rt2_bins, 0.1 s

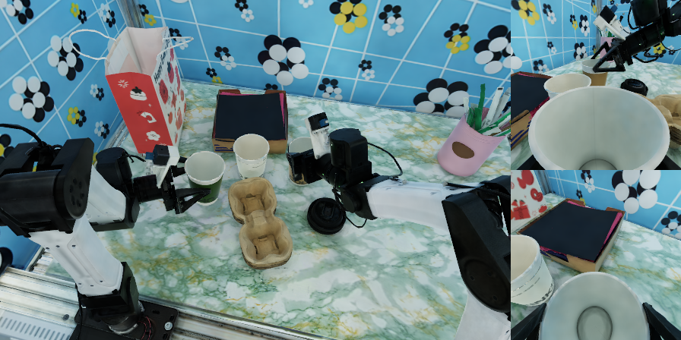R 429 11 111, 71 54 -45, 60 -80 -1, 88. L 295 233 114, 51 -86 -8, -86 -51 2, 79. Camera -107 7 728, 59 14 -80, 23 -97 -1

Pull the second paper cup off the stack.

0 128 128 128 128 128 128 22 128 128 128 128 128 128 48
